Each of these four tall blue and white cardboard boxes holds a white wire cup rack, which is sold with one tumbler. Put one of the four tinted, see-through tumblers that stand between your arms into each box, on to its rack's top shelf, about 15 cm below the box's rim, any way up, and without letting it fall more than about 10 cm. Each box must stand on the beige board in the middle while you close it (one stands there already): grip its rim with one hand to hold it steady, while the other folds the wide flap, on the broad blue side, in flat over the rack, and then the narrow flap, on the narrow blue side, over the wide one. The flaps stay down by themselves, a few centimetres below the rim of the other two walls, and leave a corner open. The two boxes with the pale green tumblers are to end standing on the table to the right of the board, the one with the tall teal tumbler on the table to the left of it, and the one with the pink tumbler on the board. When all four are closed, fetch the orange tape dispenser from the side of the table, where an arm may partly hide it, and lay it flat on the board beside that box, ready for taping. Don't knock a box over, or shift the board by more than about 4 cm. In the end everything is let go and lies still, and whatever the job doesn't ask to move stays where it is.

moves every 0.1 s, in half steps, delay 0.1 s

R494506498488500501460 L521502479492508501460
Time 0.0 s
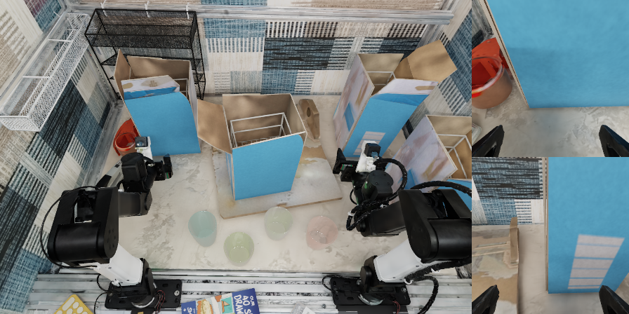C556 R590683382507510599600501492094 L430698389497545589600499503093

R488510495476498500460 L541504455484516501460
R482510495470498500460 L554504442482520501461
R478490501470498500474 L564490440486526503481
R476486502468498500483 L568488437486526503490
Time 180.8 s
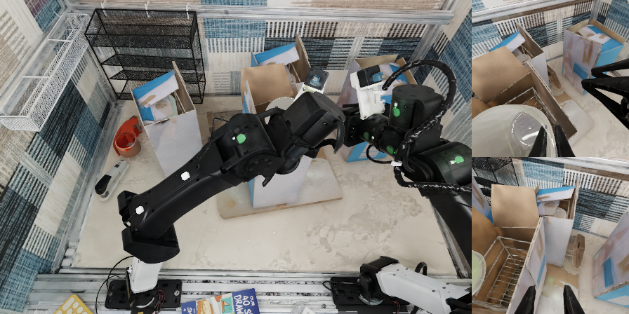C556 R556619365465540585593502537026 L535613354535547581590507456009

L507492518503498492491
L509488513503500492491
L511488509503500492491
L508486505503500492491
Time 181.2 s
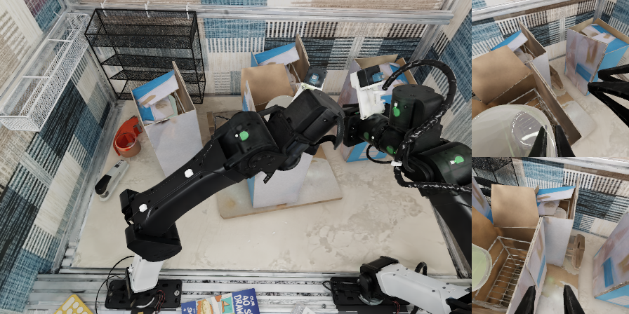C556 R556619365465540585593502537026 L535614356534548581590507458009

L510484503503500492491
L508484503503500492491
L508482503503500492491
L504484502503500492491
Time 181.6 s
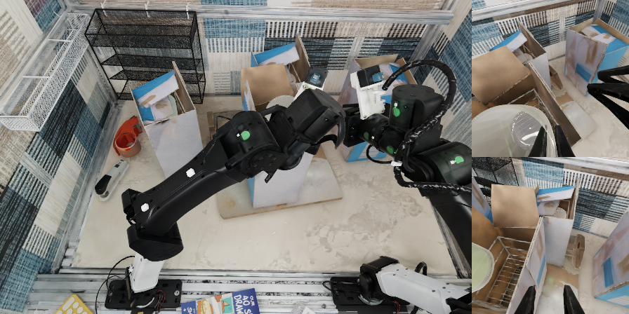C556 R556619365465540585593502537026 L536614356534548581590507458009

L504486502504500494491
L502490502
L500494500
hold
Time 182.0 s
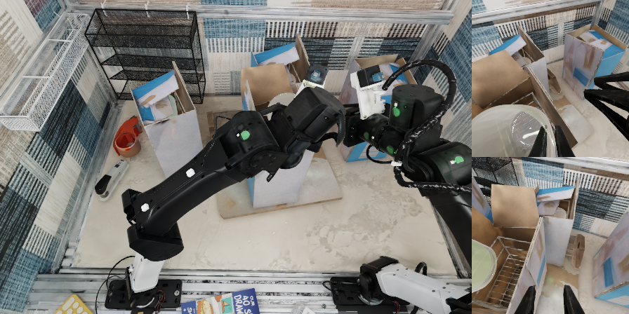C556 R556619365465540585593502537026 L537612357536545582590505458009

hold
hold
hold
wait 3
L498504500
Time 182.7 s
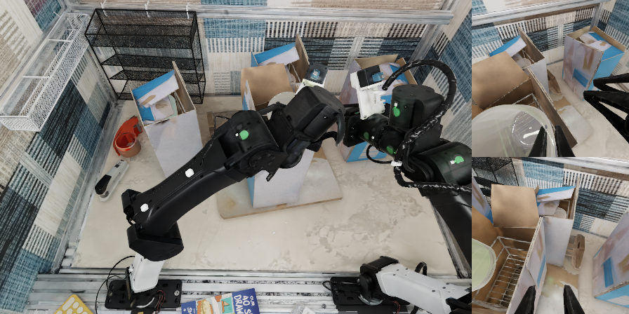C556 R556619365465540585593502537026 L536612357536545582590505458009

L498504500
L499530514492498503491
L498558528482494505491
L498560530482494505491
L499568540480494503491
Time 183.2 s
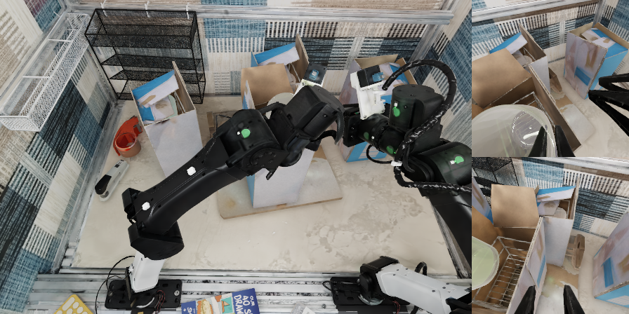C556 R556619365465540585593502537026 L536614359534548581591505459009

L501576542478494505491
L503572540478494505491
L503574544478496503491
L501572544476500504491
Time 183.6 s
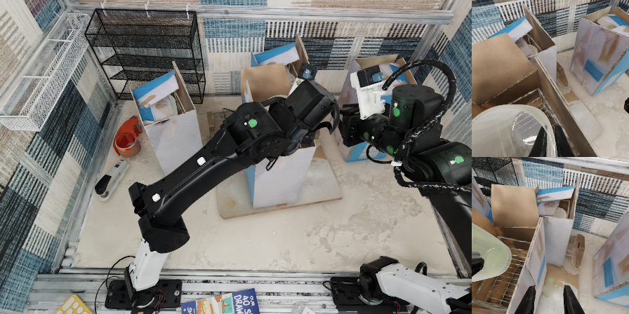C556 R556619365465540585593502537026 L535623366529555579593505463009

L493568545476500502491
L491566547478500503491
L498554528482502503491
L501552520482504503491
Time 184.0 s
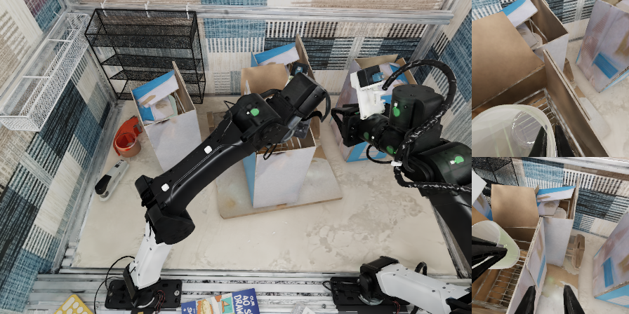C556 R556619365465540585593502537026 L533631375526562574594503465009

L501548514482504503491
L497548516482504503491
L495540512486502505491
L496534506488502505491
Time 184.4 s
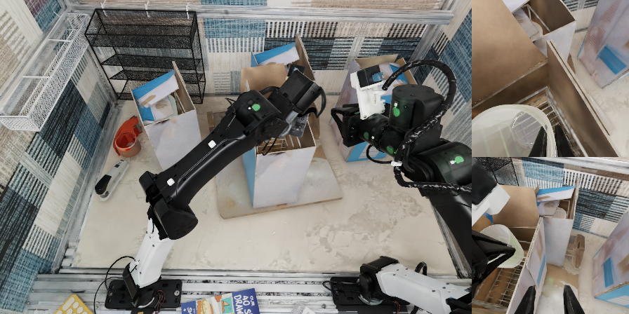C556 R556619365465540585593502537026 L532637378526567570593501464009

L502530500488504505491
L502534498488504505491
L500536500486504505491
L498536500486502505491
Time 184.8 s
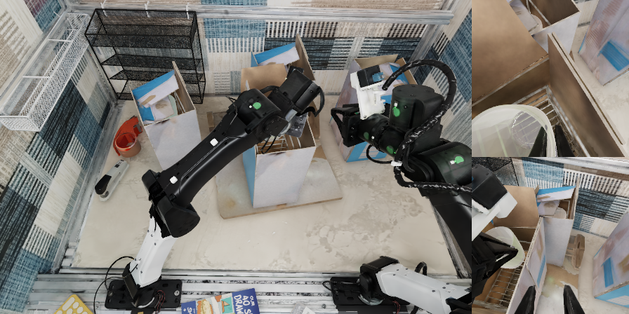C556 R556619365465540585593502537026 L532639379526569568593501463009

L496538502486502507491
L498536502488502505491
L498526498490502505491
L498518496494502502491
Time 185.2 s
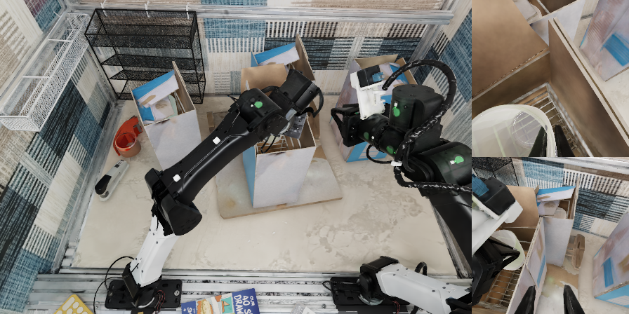C556 R556619365465540585593502537026 L532643379525572565593501463009

L498516496494502502491
L498516498494500502491
L498508498
L498506498
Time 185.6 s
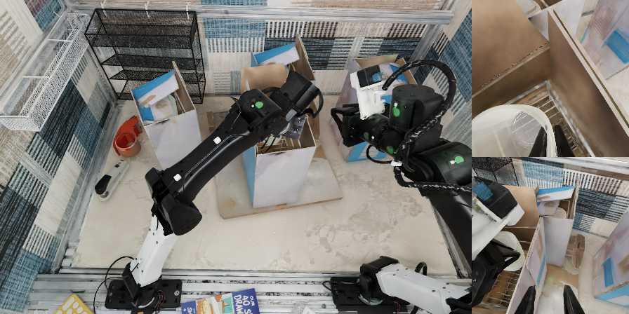C556 R556619365465540585593502537026 L532644379525573564593502463009

L498506498
L498506498
L500504500
hold
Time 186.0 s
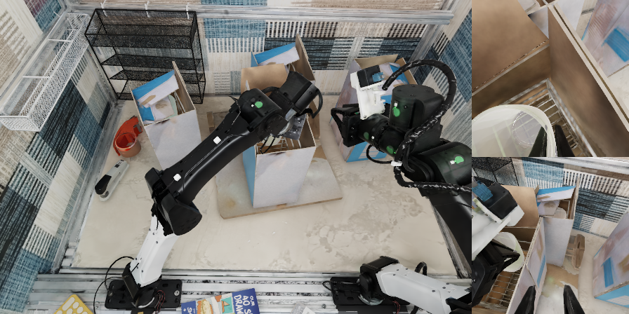C556 R556619365465540585593502537026 L532644379525574563593501462009

hold
hold
hold
hold
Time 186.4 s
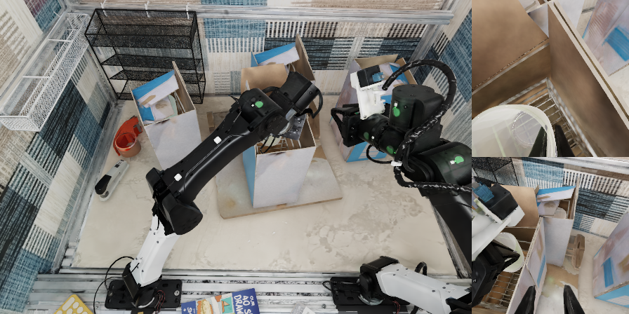C556 R556619365465540585593502537026 L532645379524574563593501462009

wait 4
R500500500500500500508 L500500500500500500519
R500498500500500500508 L500500500500500500519
R500498500500500500505 L500500500500500500516
R500500500
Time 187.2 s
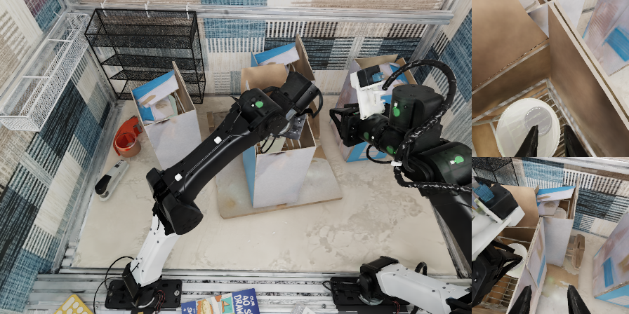C556 R556619365465540585593502537034 L532645379524574563593501463026

hold
hold
L498498504502498500500
L497496508506498500500
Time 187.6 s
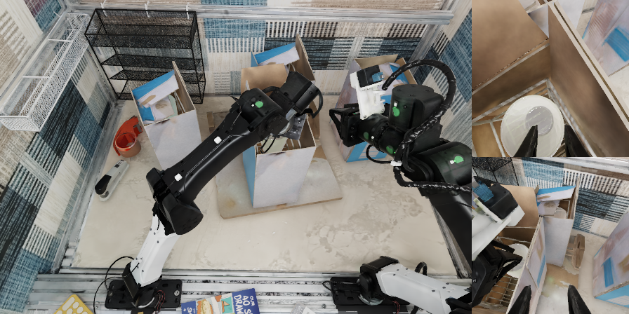C556 R556619365465540585593502537034 L532645379524574563593501463027

L498472498512496497500
L499448490520494497500
L500418476528494492500
L502402464531494490500
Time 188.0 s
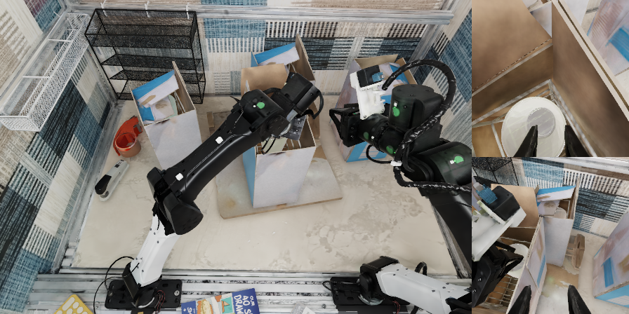C556 R556619365465540585593502537034 L532645380522572566593504465027

L505394448531496488500
L500394444531496488500
L498398440529500490500
L498404438528504492500
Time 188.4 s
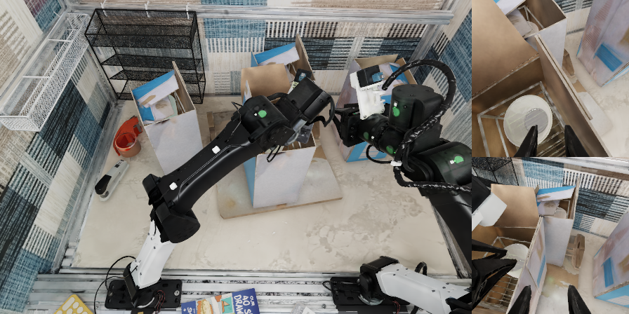C556 R556619365465540585593502537034 L535634372525564573593505464027

L497422450522504493500
L485420453518508493500
L475416454518512495500
R510504501498508500500 L455406459516514495500
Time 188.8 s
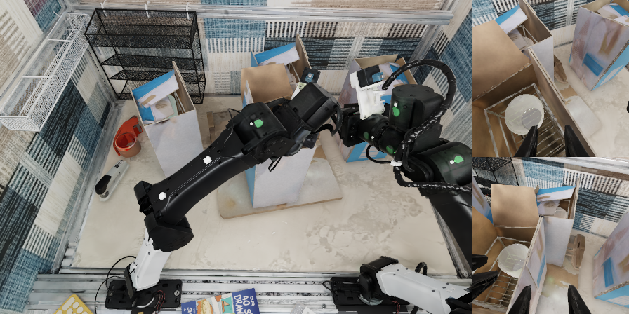C556 R556619365465540585593502537034 L536625365530557577592504461027

R522510503494516498500 L441398462514518493500
R524510502494516498500 L446416472510516495500
R500514506488520497500 L439426480506518496500
R477516510482524495500 L429436493504520496500
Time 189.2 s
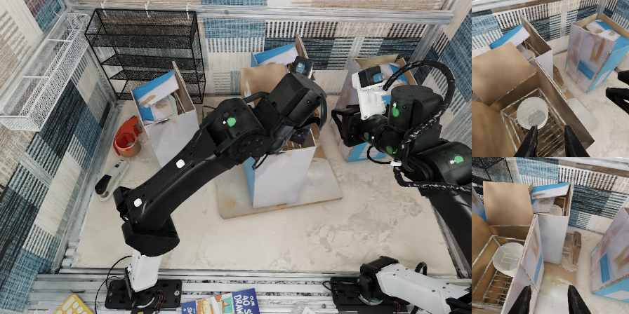C556 R558621366470542585594502533034 L530613361537552577589503455027

R473512510484520497500 L437452494502518498500
R469514516482524495500 L432456499502518498500
R465514518482526495500 L432464501500522498500
R457508517486522497500 L440478504498520502500
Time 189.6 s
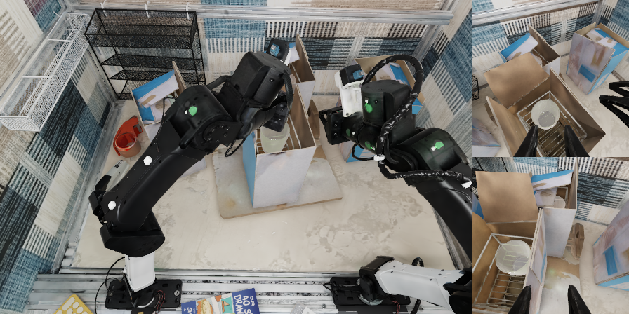C556 R550623367475551583596502527034 L520606363542550575587501451027

R465520520486520497500 L435488512500518502500
R479526521488520497500 L437498510500520502500
R485516519492518499500 L446500508500520502500
R489520515494512498500 L451498515502518498500
